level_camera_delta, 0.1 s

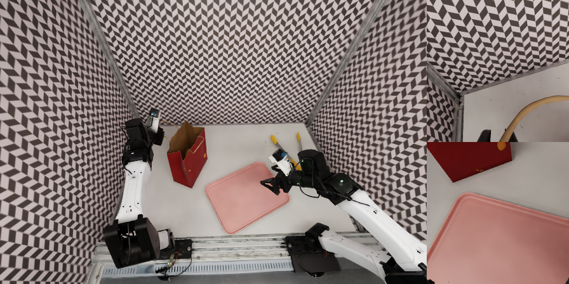R 225 636 335, -64 64 43, 65 14 75, 92. L -249 556 532, 1 35 94, 95 29 -12, 8. Camera 881, 0 78 62, 100 0 0

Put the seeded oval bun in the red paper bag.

R500500500500500500501 L498499502499500499499
